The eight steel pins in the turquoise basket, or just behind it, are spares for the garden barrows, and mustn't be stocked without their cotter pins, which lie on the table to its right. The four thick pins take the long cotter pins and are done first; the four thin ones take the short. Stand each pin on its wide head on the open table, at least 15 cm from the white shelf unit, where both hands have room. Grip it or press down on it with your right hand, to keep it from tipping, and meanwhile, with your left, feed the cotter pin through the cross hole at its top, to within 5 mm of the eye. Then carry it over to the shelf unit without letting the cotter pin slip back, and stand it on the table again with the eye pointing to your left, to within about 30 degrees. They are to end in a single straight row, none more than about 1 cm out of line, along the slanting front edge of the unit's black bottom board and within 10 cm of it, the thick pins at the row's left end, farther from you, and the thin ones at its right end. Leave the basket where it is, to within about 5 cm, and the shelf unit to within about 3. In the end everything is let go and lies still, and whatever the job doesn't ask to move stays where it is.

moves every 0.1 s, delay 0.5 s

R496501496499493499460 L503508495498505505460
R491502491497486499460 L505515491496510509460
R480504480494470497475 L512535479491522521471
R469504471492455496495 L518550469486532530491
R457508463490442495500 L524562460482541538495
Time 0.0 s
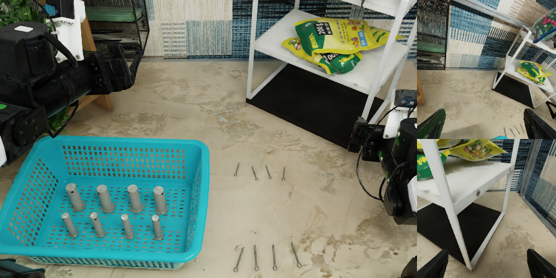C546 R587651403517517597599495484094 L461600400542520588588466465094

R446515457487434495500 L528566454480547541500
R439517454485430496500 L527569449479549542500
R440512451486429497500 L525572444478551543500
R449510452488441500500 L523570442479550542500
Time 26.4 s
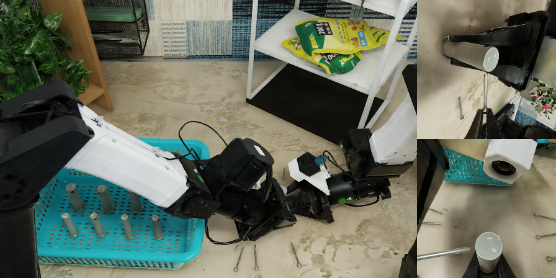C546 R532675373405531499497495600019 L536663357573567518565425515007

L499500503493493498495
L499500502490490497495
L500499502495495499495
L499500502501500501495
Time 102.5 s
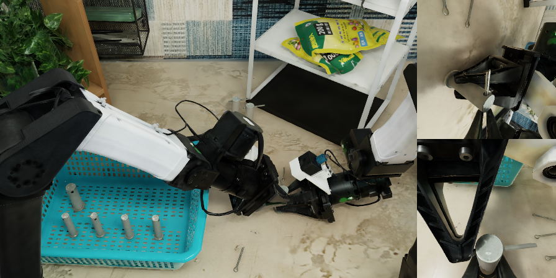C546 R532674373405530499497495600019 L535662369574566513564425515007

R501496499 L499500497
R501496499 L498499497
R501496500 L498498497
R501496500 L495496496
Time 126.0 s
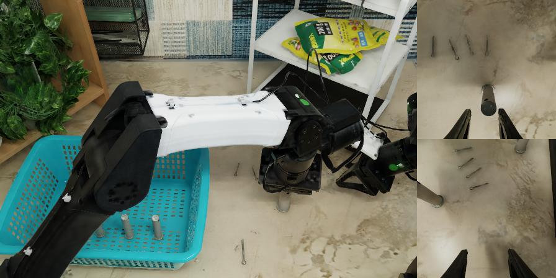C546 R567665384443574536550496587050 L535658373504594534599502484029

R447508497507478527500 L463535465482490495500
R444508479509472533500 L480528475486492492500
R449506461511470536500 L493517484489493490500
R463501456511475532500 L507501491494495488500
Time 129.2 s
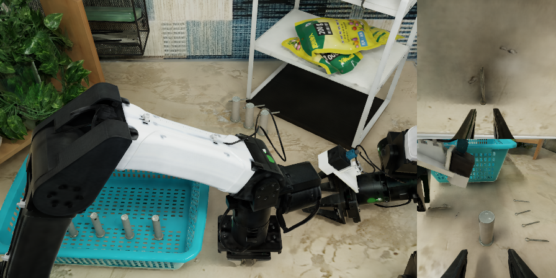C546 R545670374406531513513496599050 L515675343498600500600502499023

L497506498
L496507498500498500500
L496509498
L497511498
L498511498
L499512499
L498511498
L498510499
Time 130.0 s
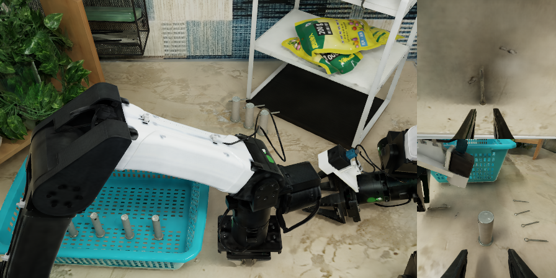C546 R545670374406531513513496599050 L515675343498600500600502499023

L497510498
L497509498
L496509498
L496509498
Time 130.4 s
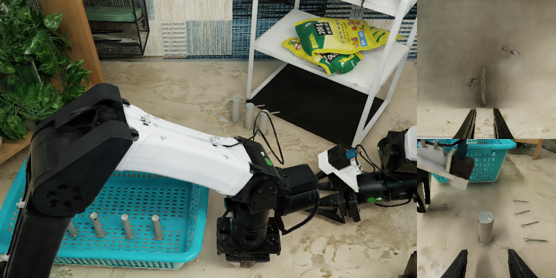C546 R545670374406531513513496599050 L515676343498600501600502500023

L497508498
L499506499
L499505500
L499504500
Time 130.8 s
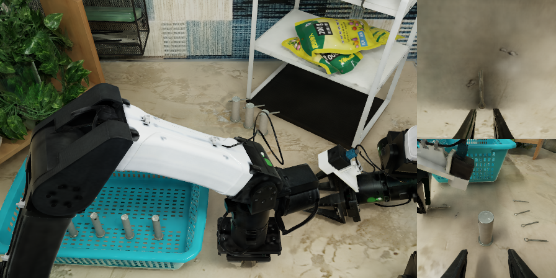C546 R545670374406531513513496599050 L515676343499600501600501500023

L498504499
L499503499
L498503499
L498503499
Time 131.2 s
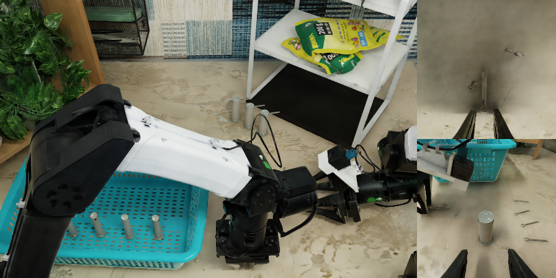C546 R545670374406531513513496599050 L515677343499600501600501501023

L499502500
L499502499
L499502499
L499502499
R498501500 L499501500500500500478
R496503500500499500500 L499501500500500500478
R491506500500497500500 L500500500500500500492
R486509500499495500500 L500500500500500500495
R482510500499493500500 L500500500500500500495
R481509502500493500500 L500500500500500500495
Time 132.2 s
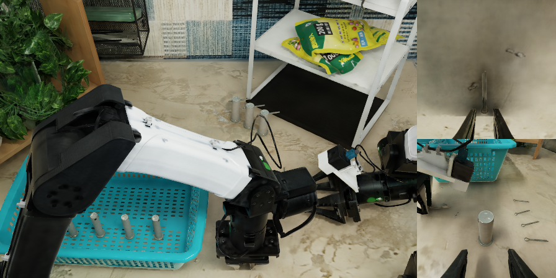C546 R545670374406531513513495599050 L514678343499600501600501501009

R482507502501494500486 L500496500
R484506501500495500486 L500492500
R489504502500497500492 L500485500
R494503502500498500500 L500477500
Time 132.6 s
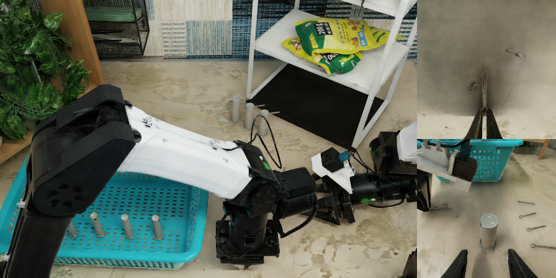C546 R541672373405531509508496600050 L514678343499600501600501501007

R498502502 L501474501
L503472502
L503476502
L502479501
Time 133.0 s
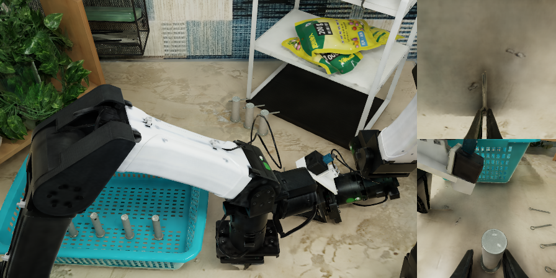C546 R535674374405531500499496600036 L514678343498600500600502501007

L510475505502499492495
L518469508503498485495
R499500500500500500464 L536455516505495471495
R499500500500500500464 L552443523507492458495
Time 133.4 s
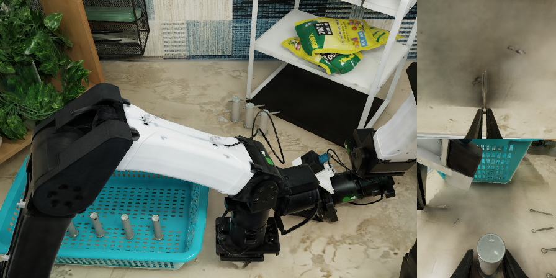C546 R534675374405531500498496600036 L514676342496600500600504501007

R500500500500500500482 L562442527508490449495
R500500500500500500482 L568445528509490443495
R500500500500500500482 L562467525509491445495
L555483523509492447495
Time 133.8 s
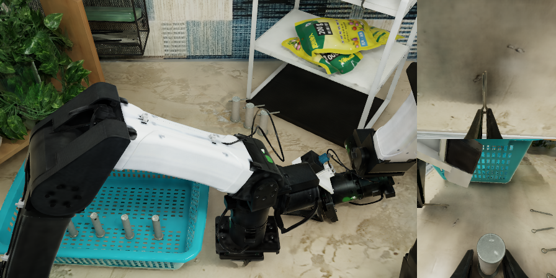C546 R534675374405531500498495600027 L515674343499600500600501502007

R500501500 L545485522508495457495
L539478524508497464495
R500502500 L536469523508499472495
R500503500 L528471518507500480495
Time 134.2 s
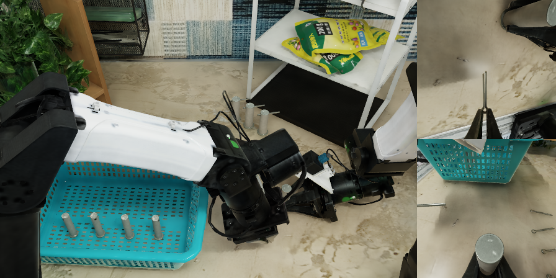C546 R534675374405531500498495600019 L527665349542591507590457512007

R500503500 L520475510505501486495
R500503500 L515479506504501490495
R501503499 L512482504503501491495
R501503499 L511484503503501492495
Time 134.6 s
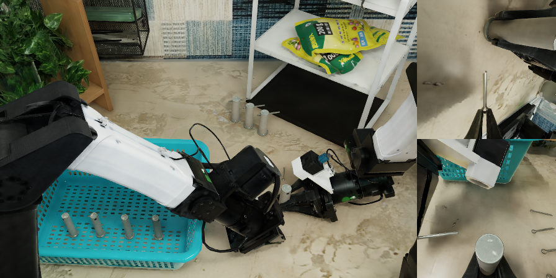C546 R534675374405531500498495600019 L533669354564575513574434516007

R501503499 L510484503502501493495
R501503499 L509485502502502494494
R501503499 L508487502502501495494
R501503499 L507488502502501495494
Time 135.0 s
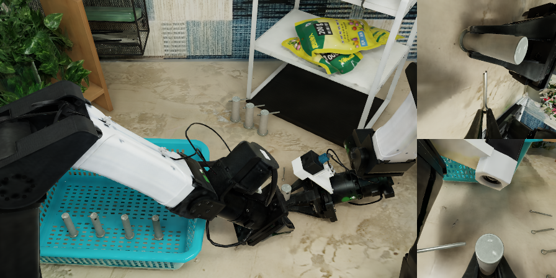C546 R534675374405530500498495600019 L535666356568571515570430515007

R501503499 L505490502502501496494
R501502499 L503492502
R501502499 L502494501
R501502499 L501496501
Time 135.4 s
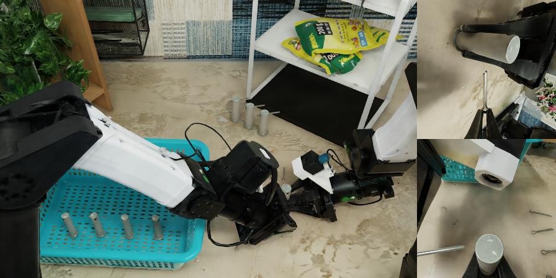C546 R534675374405530500498495600019 L537665356571569515568428515007

R501502499 L500496501
R501502499 L500496501
R501502499 L500496501
R501502499 L500496501
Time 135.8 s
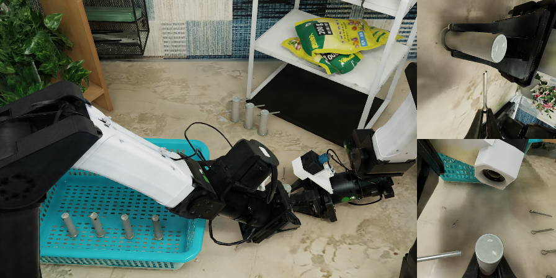C546 R534675374405530500498495600019 L538664356573567515565426514007

L501496501
L501496500
L500498500
hold
hold
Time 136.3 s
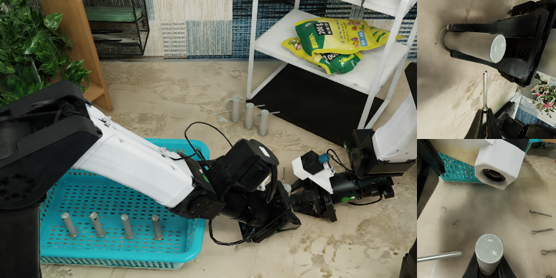C546 R534675374405530500498495600019 L538664356573567515565426514007

hold
hold
L500500503
L500499505
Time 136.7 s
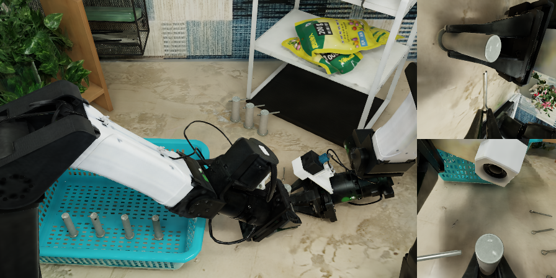C546 R534675374405530500498495600019 L538663356573566515565425513007

L500499505
L500500503
hold
L500502499
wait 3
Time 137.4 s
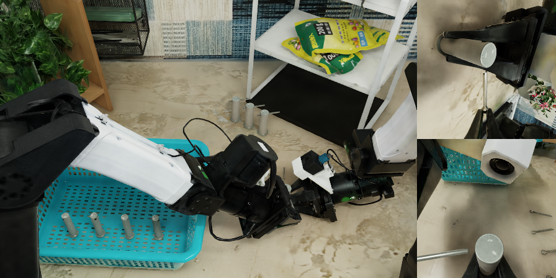C546 R534675374405530500498495600019 L538662358574566516564425513007

hold
hold
L500502500
L501502500
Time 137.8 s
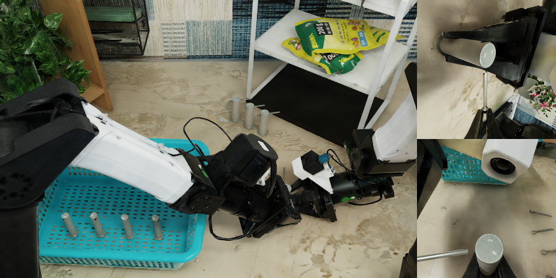C546 R534675374405530500498495600019 L538662358574566515565425513007

L501502500
L501502500
L500503500
L500504500
L500503500
L500503500
L500504500
L500503500
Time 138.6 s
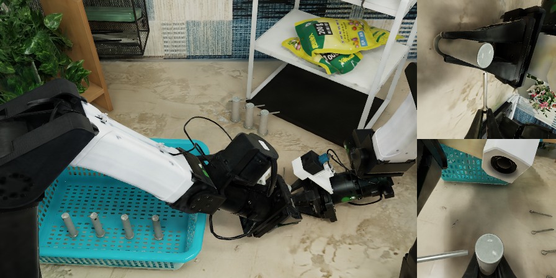C546 R534675374405530500498495600019 L538662358574566515565425513007

L500502500
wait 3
L500500502498497500494
L499500503495495499494
L499500503498497500494
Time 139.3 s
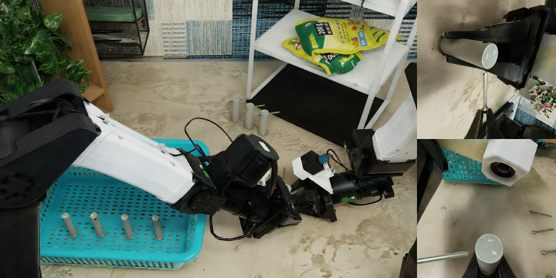C546 R534675374405530500498495600019 L538662358573566515565425513007

L498501503502501501494
L498501503507504502494
L498501503509507503494
L498501502504503502494
L498501502499498500494
L498501502494494499494
L498501502490491498494
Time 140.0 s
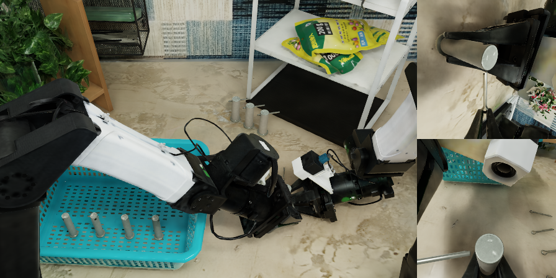C546 R534675374405530500498495600019 L538662358573566515565425514007

L498501502495495499494
L498501502501500501494
L498501502506504502494
L498501502509507503494
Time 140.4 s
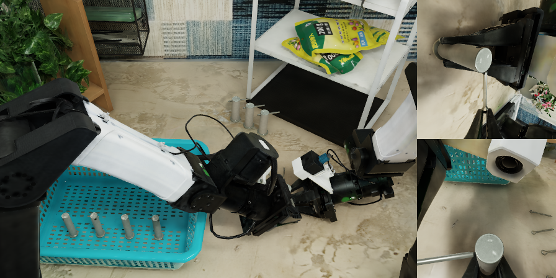C546 R534675374405530500498495600019 L538662359573566515565425511007

L498501502504503502494
L498501503499498500494
L498500503498497499494
L499500502498497499494
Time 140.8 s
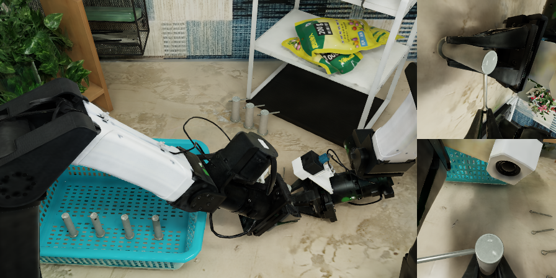C546 R534675374405530500498495600019 L538662359573566516565425514007

hold
hold
hold
L499500502
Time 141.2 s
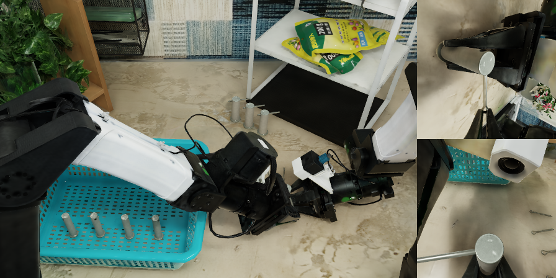C546 R534675374405530500498495600019 L538662359573567516566425511007

L499500504
L498500509
L497500512
L496501515
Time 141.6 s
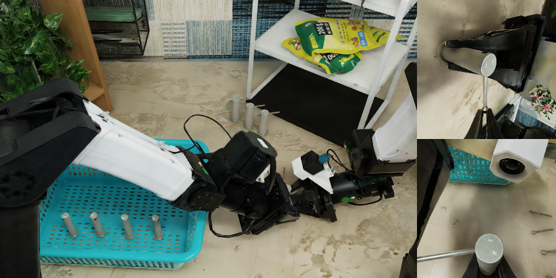C546 R534675374405530500498495600019 L538662360573567516565425512007

L496501516
L496501514
L496501511
L497501508
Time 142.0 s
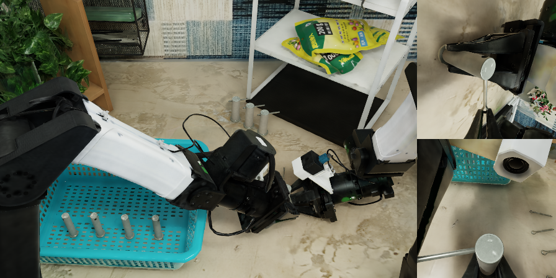C546 R534675374405530500498495600019 L538662361573566516565425513007

L497501507
L497501507
L497501507
L498501505
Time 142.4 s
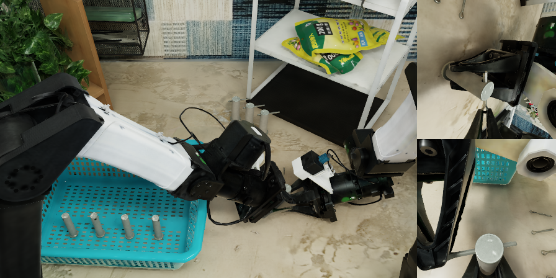C546 R534675374405530500498495600019 L537662367574565518564424515007

L499501503
L499501501
L499501502
L499501502
